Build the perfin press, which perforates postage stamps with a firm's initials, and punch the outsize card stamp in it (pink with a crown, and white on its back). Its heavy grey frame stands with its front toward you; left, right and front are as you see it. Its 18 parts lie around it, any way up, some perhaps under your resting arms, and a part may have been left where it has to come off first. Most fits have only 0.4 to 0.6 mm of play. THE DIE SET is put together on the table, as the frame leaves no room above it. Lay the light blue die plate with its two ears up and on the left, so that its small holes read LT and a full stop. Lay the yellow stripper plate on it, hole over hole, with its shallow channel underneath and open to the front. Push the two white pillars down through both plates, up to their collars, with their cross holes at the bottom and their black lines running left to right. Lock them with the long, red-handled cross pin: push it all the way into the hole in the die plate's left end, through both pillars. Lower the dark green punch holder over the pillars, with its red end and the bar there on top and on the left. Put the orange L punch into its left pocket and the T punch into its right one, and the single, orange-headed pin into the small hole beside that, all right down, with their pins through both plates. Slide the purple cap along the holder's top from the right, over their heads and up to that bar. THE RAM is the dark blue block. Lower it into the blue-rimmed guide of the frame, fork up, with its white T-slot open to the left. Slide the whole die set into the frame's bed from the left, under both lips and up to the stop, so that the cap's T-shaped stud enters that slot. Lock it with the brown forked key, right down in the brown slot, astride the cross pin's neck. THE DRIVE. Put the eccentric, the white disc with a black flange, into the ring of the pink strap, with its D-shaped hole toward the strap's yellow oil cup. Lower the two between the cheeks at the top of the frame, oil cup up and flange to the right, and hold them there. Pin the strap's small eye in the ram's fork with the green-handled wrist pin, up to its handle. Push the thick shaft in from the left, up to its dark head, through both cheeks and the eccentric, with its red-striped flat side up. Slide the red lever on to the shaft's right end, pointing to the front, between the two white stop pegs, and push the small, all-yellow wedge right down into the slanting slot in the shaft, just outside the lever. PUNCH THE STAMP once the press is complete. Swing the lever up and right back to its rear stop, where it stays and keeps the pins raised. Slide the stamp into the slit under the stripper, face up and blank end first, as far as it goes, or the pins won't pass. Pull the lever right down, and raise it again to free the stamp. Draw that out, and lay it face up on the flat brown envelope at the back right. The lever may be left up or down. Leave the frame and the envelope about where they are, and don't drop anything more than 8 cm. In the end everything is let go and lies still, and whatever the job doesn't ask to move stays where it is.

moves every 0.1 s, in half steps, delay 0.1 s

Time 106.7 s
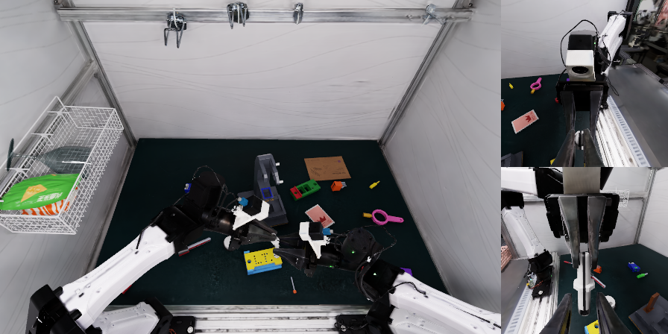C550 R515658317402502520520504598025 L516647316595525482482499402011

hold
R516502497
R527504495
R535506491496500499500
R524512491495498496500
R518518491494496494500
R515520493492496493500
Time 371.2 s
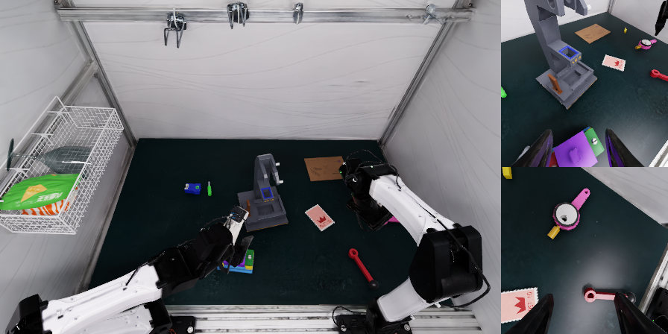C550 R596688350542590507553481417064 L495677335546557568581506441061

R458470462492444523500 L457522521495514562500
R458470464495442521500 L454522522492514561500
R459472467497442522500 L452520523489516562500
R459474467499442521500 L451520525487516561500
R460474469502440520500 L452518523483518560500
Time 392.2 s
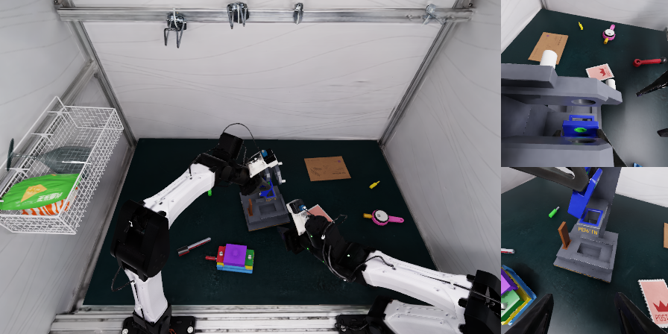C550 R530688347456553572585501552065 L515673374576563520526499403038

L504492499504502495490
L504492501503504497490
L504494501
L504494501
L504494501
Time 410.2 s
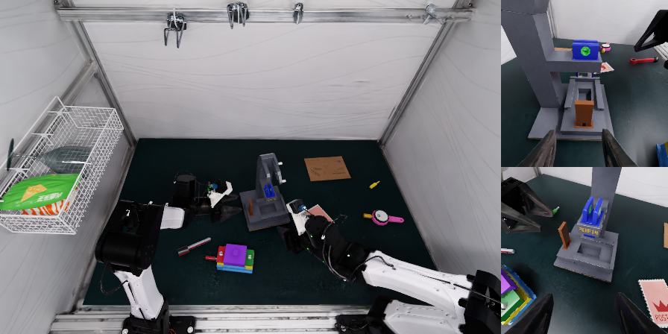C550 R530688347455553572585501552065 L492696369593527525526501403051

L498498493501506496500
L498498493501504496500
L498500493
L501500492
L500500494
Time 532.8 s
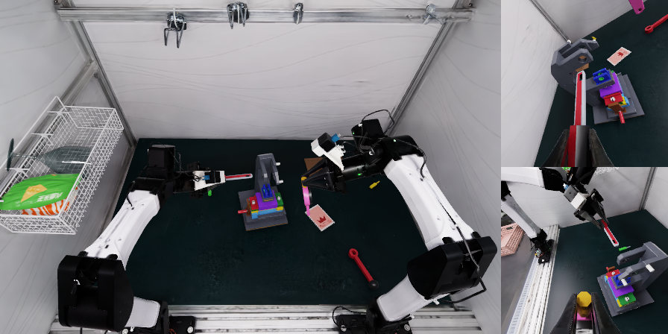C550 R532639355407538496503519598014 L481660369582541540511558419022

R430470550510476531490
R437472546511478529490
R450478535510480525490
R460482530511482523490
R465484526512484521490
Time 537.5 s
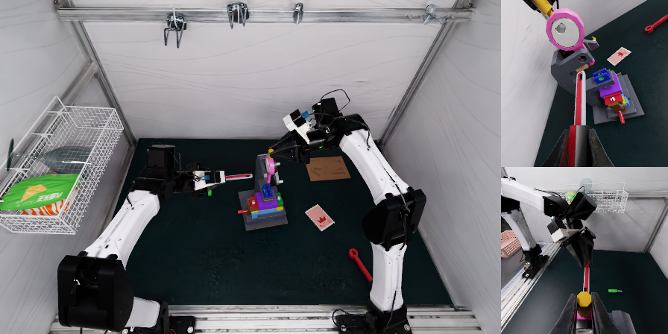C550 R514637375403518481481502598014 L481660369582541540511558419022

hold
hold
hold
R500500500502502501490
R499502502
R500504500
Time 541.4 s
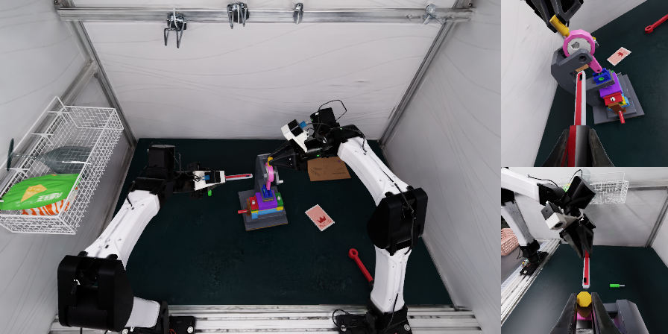C550 R514647375403519482483505598013 L481660369582541540511558419022

R499502502508500501490
R498502499508500501490
R498504499508500501490
R499506497506500500490
R499502497508500501490
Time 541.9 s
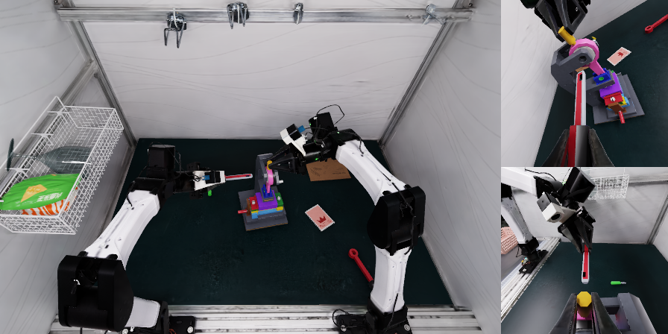C550 R514650376403519482483505598014 L481660369582541540511558419022

R499498497508500501490
R499492497508500501490
R499488496508500501490
R499486496508500501490
R499486496508500501490
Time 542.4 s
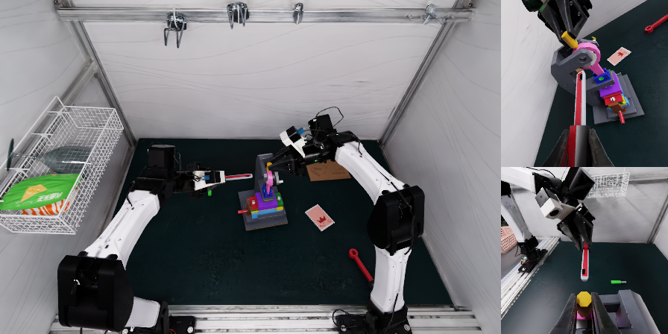C550 R514652376403519482483505598014 L481660369582541540511558419022

R499486496508500501490
R499486497508500501490
R501486498508500501490
R501488498506500500490
R501488498506500502490
R501488498506500502490
R501488498
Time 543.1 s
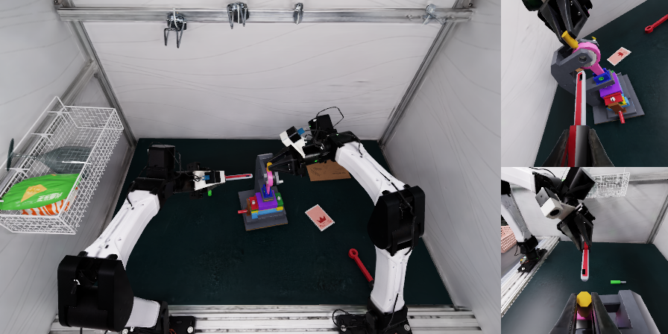C550 R514652375403519482483504598014 L481660369582541540511558419022

R500488500
R500490500
R500490500
R500490500
R498492499
R498492499
hold
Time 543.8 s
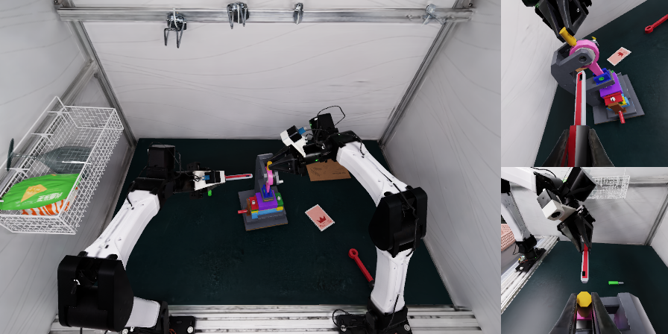C550 R514648375403519484483498599014 L481660369582541540511558419022

R499516504492498499490
R499522504490498499490
R499522504490498499490
R499528504488498498490
R499526504488498498490
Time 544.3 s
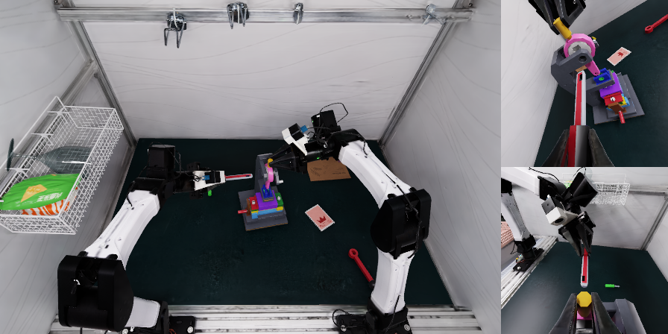C550 R514648375403519483483498598014 L481660369582541540511558419022

R499516502492500499490
hold
R499496497
R501496498
R501496496
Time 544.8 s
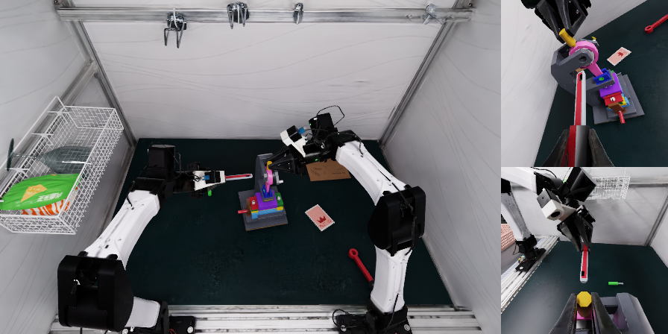C550 R514651376403519482482502598014 L481660369582541540511558419022

R501498496
R501496496
R501490496
R501488496
R501488496
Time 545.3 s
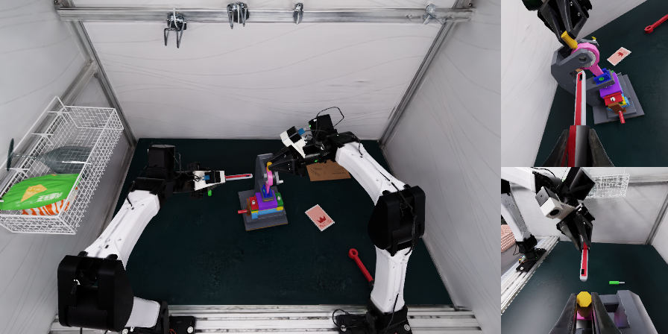C550 R514652376403518482483503598014 L481660369582541540511558419022

R501492498
hold
hold
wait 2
R500508500499498497490 L511502498500498500490
R501512498 L520504496501496498490
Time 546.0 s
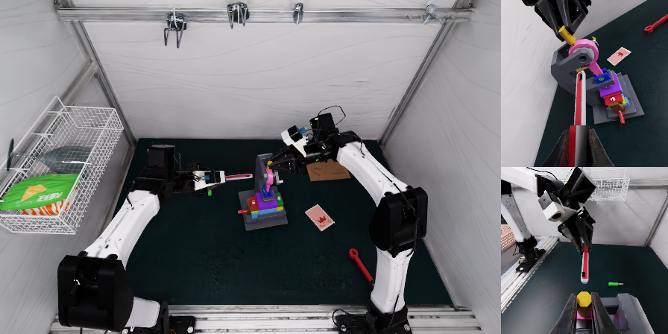C550 R514650375403518483483501598014 L481660369582541540511558419022

R501512498 L518504498
R499512502 L519498500503492499490
R499512502 L516490508505488498490
R499512504 L516488508505488498490
R499512504 L514490507504490499490
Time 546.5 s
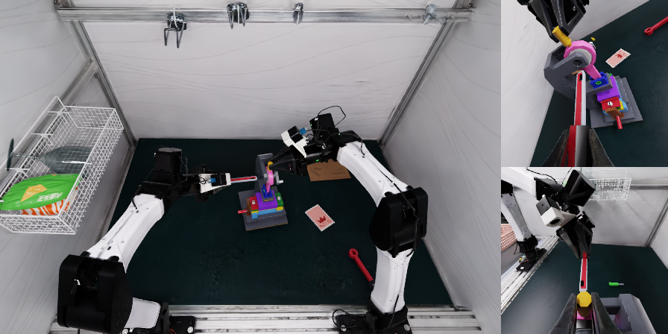C550 R514650375403519482482501598014 L485662368582540541512557419022

R499512504 L513490507504492499490
R499512504 L515492505503494499490
R498512506 L513492505503494499490
R498512506 L507492505503494499490
R499510504 L502494505503494499490
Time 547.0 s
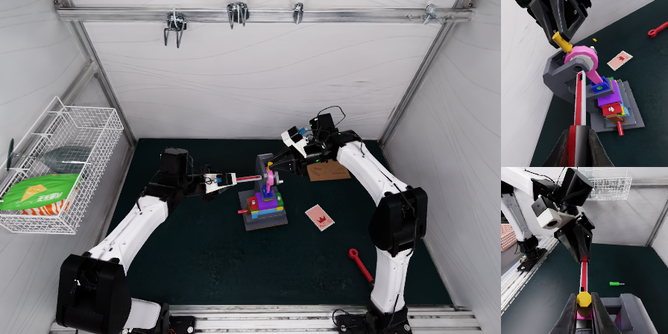C550 R514650374403519482482502598014 L488662368581540542514557419022

R501506504 L499494504503494499490
L499494504
L499494504
L499492502
L499492502
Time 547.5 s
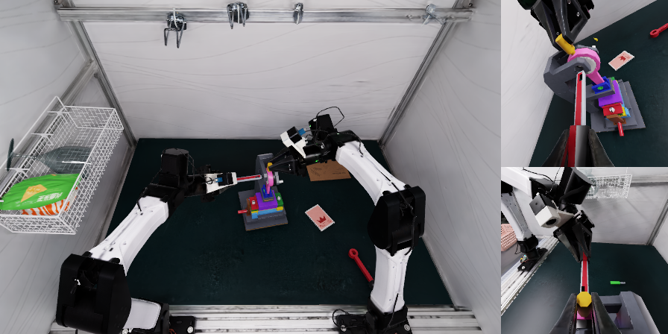C550 R514651375404519482482503598014 L488662369581540544515557419022

L500492500
L499496502
hold
hold
hold
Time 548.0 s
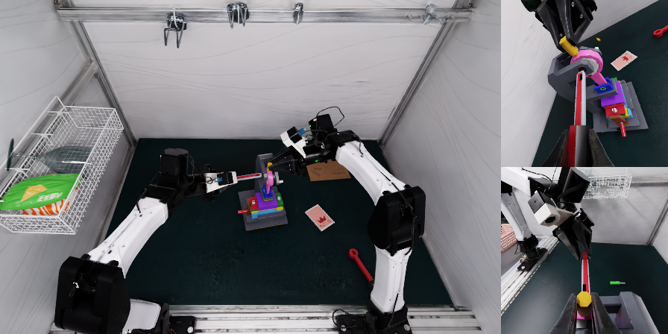C550 R514651375404519482482502598014 L488661369580539545516558420022

hold
R499502502 L504502499
R501502504 L509502499502500501490
R501502504 L513502500
L512500502
L509498505
L511498506
L509498503
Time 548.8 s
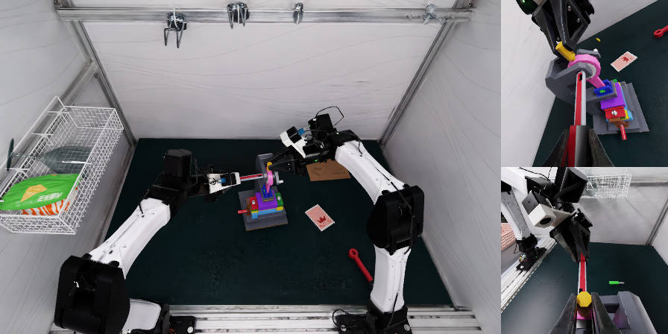C550 R514651376404519482482502598014 L490661369580539546516559421022

L508500503
L503500503
L503500503
hold
L504500501
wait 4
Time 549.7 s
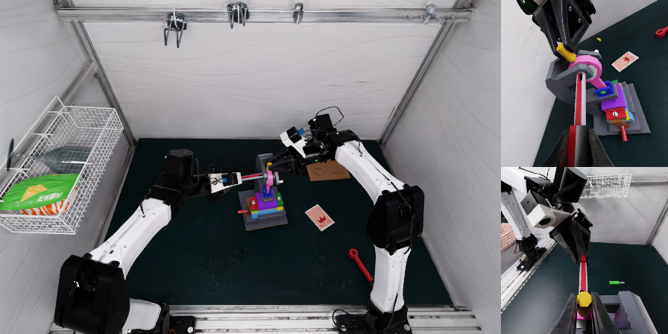C550 R514652375404519482482502598014 L491661369580539546516559421022

hold
hold
hold
L504498501500500500506
L509498503
L514498503
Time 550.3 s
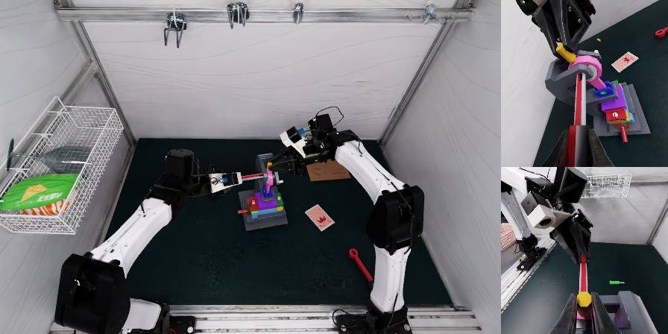C550 R514652375404519482482502598014 L491661369580538545516559421022

L516498503
L516496503
L516496503
L510496501
L508496503
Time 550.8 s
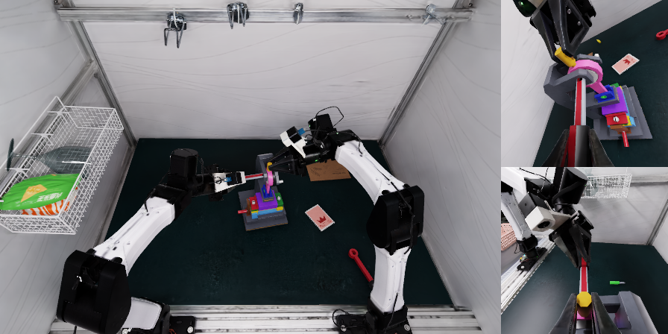C550 R514651375404519481482502598014 L494661370580538545516559421022

L504498501
hold
hold
hold
hold
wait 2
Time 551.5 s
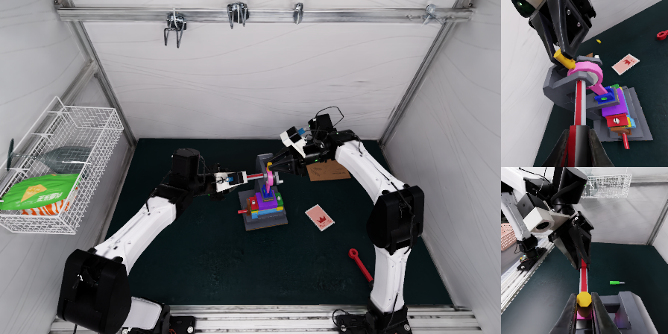C550 R514651375404519481482502598014 L495661370580539545516559421022

hold
hold
R500500500502500501514
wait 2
R500502500500500500489
R501502498500500500489
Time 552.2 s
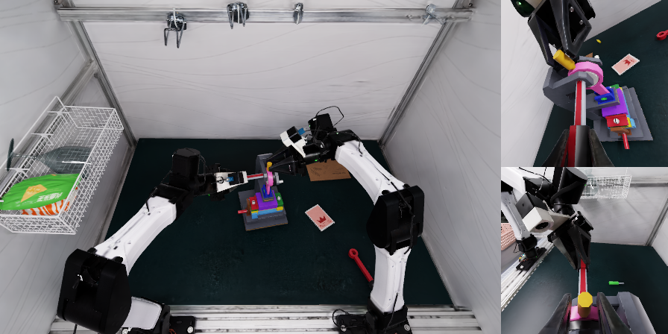C550 R514651376404519482482501598022 L495661370580539545516559421022

R501502498498500499493
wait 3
L506498502
L512498502
L518498504
L520498505
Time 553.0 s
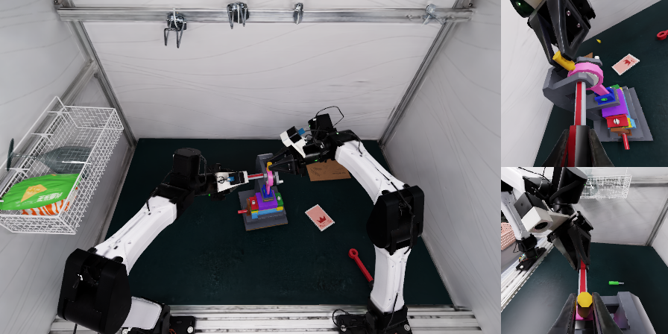C550 R514651376404519482482501598016 L496661370580539546516559421022

L516498503
L518498504
L518498504
L518498504
L511498504
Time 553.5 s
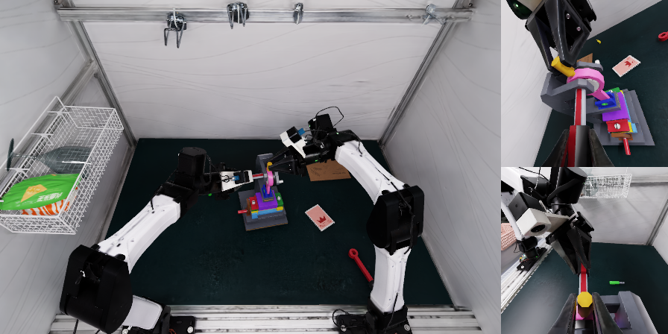C550 R514652375404519481482502598016 L498661370580540546516559421022

L508498503
L506498502
L506498502
L506498502
L504498501
hold
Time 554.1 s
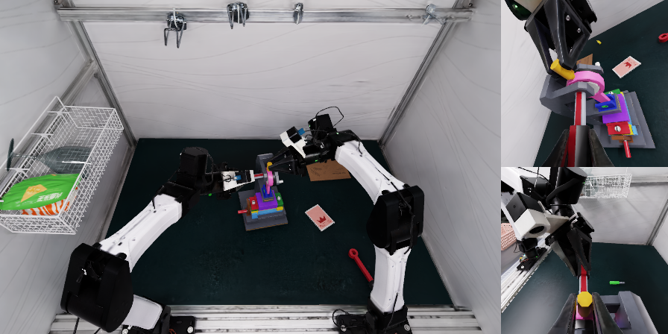C550 R514652375404519481482502598016 L499661371580539545516559421022

hold
hold
L510498501
L520498505
L527498507
L531496509
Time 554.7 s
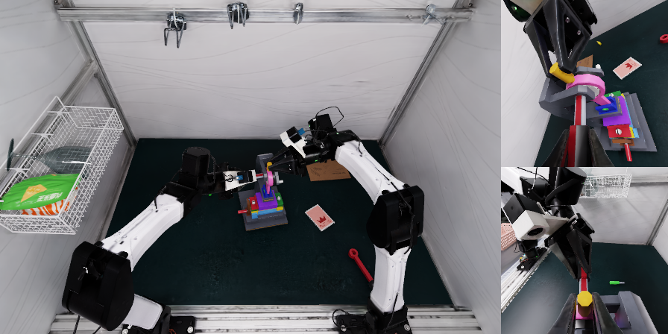C550 R514652375404519481482502598016 L501661371580539546516559421022

L531498509
L527498507
L523498506
L521498505
L520498505
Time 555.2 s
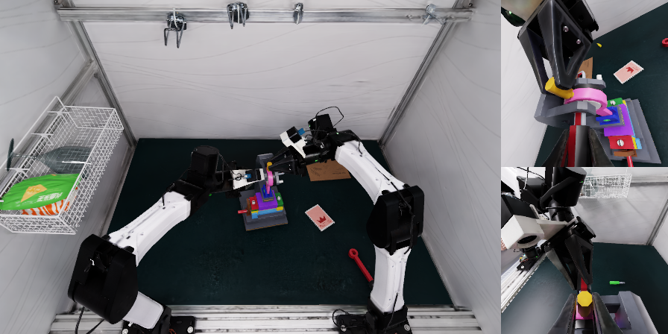C550 R514652375404519481482502598016 L507661372580539545516559421022

L520498503
L516498503
L510498501
L506498500
hold
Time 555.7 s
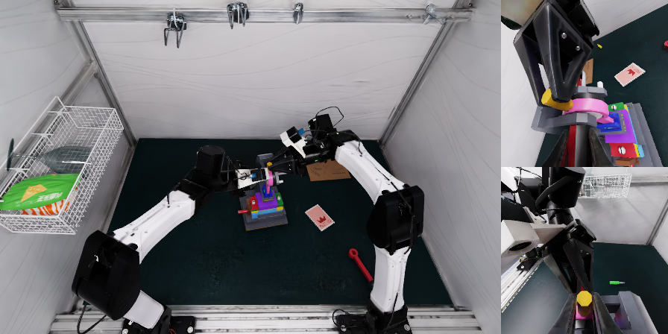C550 R514652375404519481482502598016 L509661373580539546516559421022

hold
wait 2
L502498501500500500514
L502498501500500500514
L499500502500500500509
L490510503
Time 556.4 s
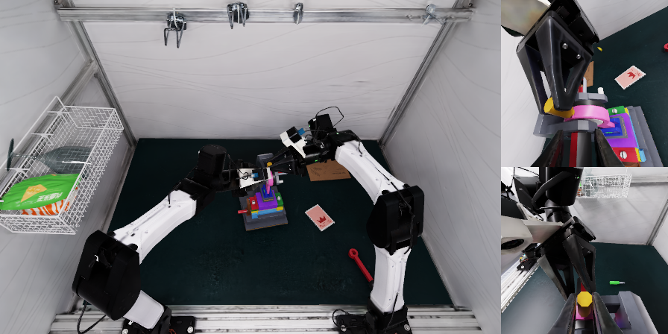C550 R514652375404519481482502598016 L511659372581537545516560422035

L490514503
L491514501
L467506484494498504500
L442500471492498506500
L442498465492498506500
L445486470485490501500
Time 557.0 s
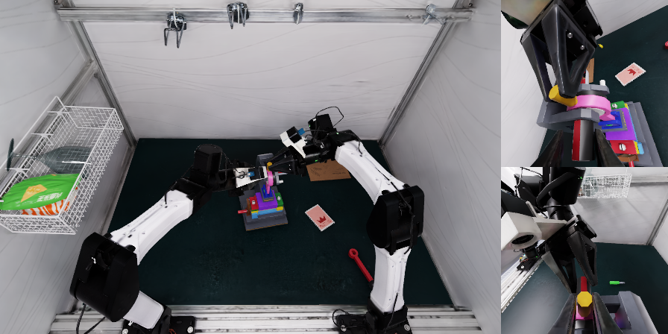C550 R514652375404519481482502598016 L504659372579539547518558421035

L450484480477480498500
L452500492467468497500
L450506504465460496500
L458510506466456494500
L459514509468456495500
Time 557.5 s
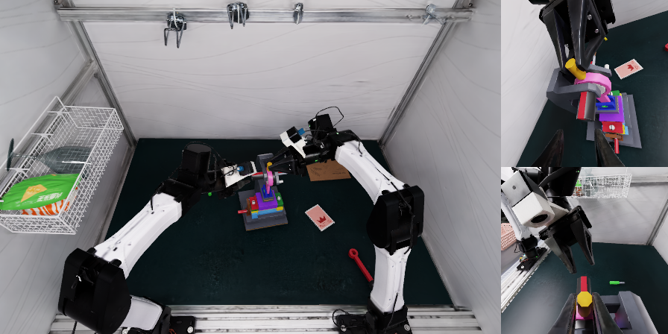C550 R514652375404519481482502598016 L497659371572546552532545416035

L458516511470454496500
L458520511470452494500
L458524511472452495500
L458528511472452495500
L456536510472450495500
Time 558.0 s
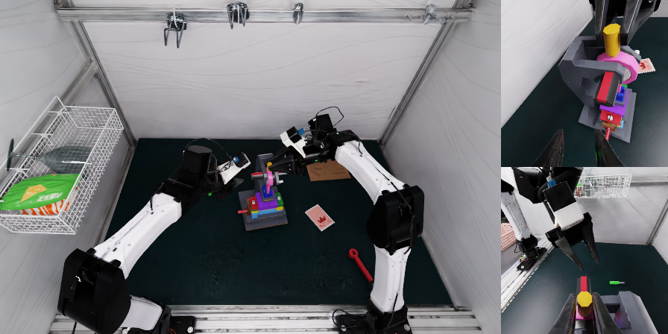C550 R514652375404519481482502598016 L492663374560553560553530421035

L454544509472450495500
L455554508473448497500
L455564508472448496500
L455568508473448497505
L455570508473448497505
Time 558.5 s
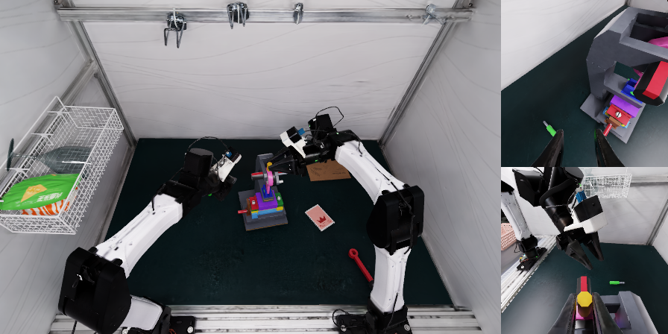C550 R514652375404519481482502598016 L485669377544560567575516436036

L455568508478448497500
L454566509480446495500
L452566509484446497500
L453562513489444496500
L452560517493444495500
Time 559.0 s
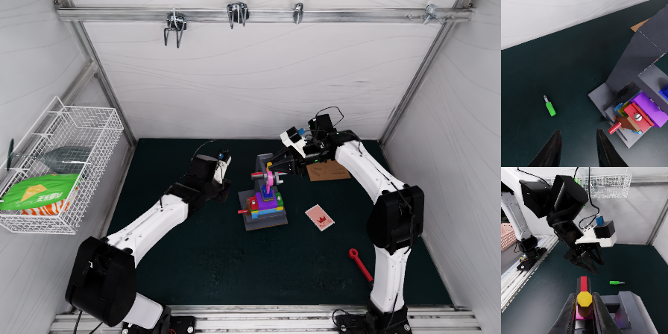C550 R514652375404519481482502598016 L478682380524569569593505463040

L449560518496444494500
L446564521498444495500
L445566523499444496500
L446572526501448496500
L449572525503456499500
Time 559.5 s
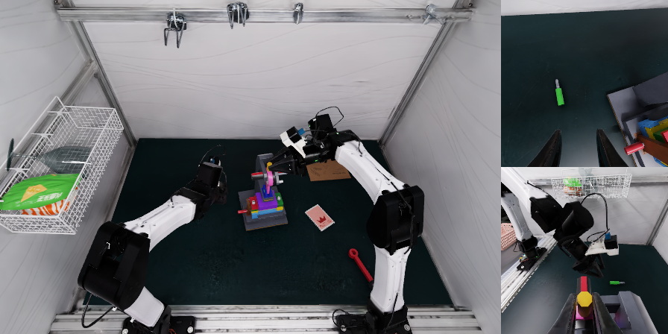C550 R514652375404519481482502598016 L471694384505571570600500493040

L452562521504464501500
L458550523504472501500
L465538522506478502500
L470532519506484502500
L474530514503488503500
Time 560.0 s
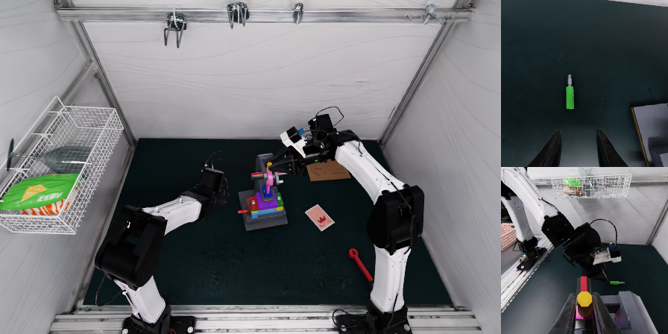C550 R514652375404519481482502598016 L466704388496571570600498507040

L476526509502490505500
L477524505500490506500
L478524503500492506500
L477524505500492506500
L475522504500492506500
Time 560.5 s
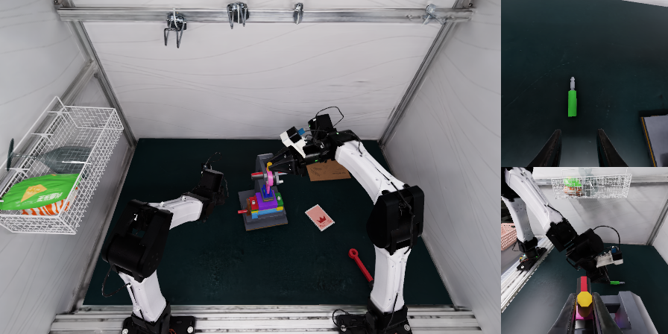C550 R514652375404519481482502598016 L465709391494571571599497511040

L478520503500492506500
L481514500500492506500
L482510498500494506500
L484506497500494506500
L484506497500494506500
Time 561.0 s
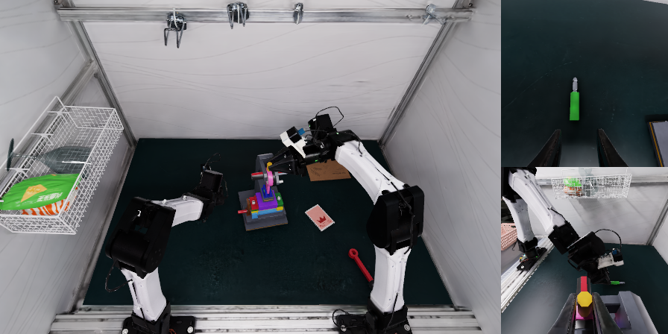C550 R514652375404519481482502598016 L464710392493571570599497512040

L484506497500494506500
L484506497500496506500
L487506495498496506500
L489508494
L492508493
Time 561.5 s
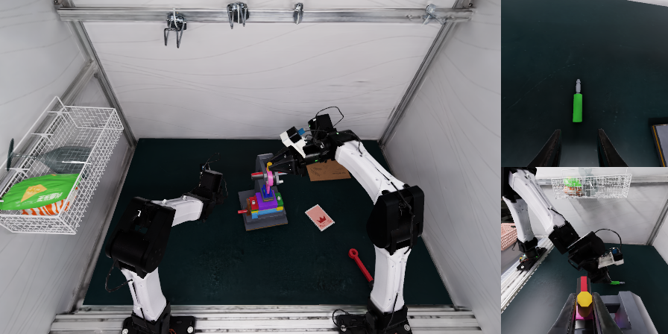C550 R514652375404519481482502598016 L463710392491570571599499514040

L494508494
L498506495
L499504496
L501504496
L501504496
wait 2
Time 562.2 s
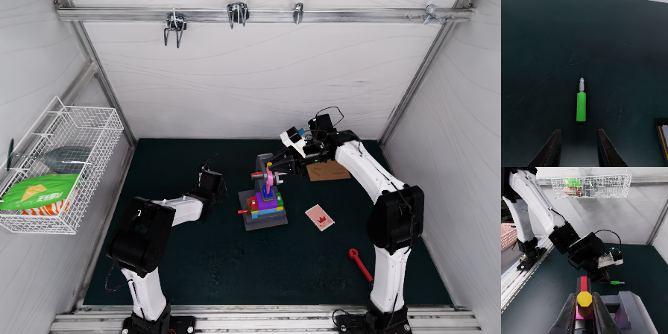C550 R514652375404519481482502598016 L462711392489570570599500515040

hold
hold
hold
L500510513501502498500
L499518521
L498520529
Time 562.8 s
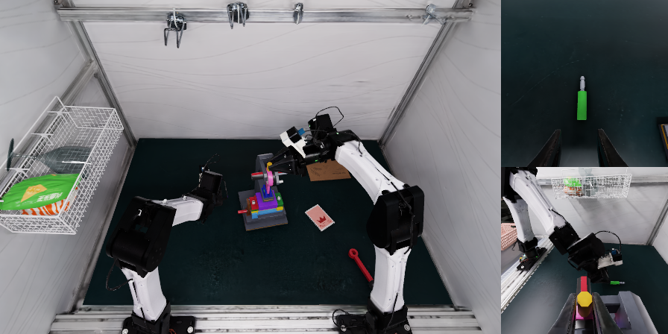C550 R514652375404519481482502598016 L461714391489572568599501515040

L503508535507504498500
L509492541510506495500
L512482544513506494500
L512480544513504494500
L510484539512504496500
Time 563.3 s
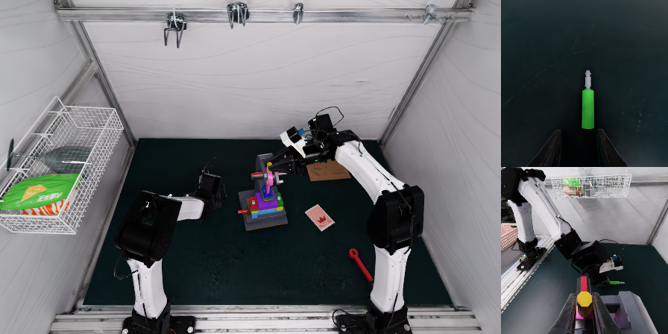C550 R514652375404519481482502598016 L460719393488573567599502515040

L510488537510504495500
L508486537510504495500
L508486530508504496500
L509486524508504496500
L508486520506504496500
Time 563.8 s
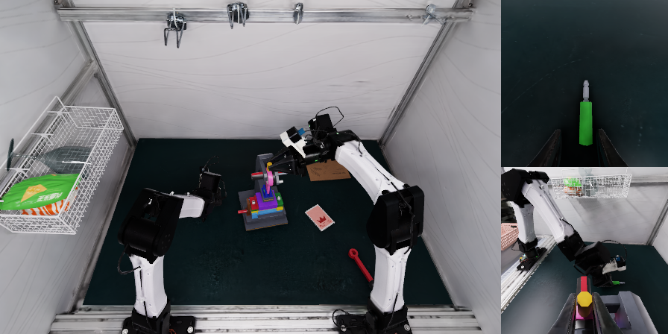C550 R514652375404519481482502598016 L460720396489572569599502515040

L509486518506504496500
L509486518505504498500
L509486518505502498500
L507486517505502498500
L504488512
L502490507
